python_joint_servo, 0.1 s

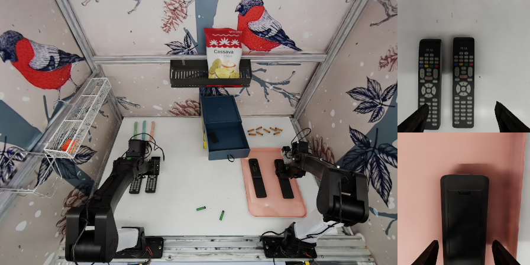R joints -13 94 51 -29 -2 -11, 324 -372 26, 29 -2 -96, -4 -100 1, 66. L joints -2 75 49 -37 0 -1, 309 297 109, 45 0 -89, 0 -100 0, 80. Camera -116 53 880, 64 1 -77, 0 -100 -1
right.servo_j([-0.219, 1.643, 0.884, -0.501, -0.035, -0.191])
right.gripper.move(0.066)
left.servo_j([-0.026, 1.302, 0.856, -0.639, 0.002, -0.022])
left.gripper.move(0.080)

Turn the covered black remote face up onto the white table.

right.servo_j([-0.219, 1.669, 0.883, -0.489, -0.040, -0.189])
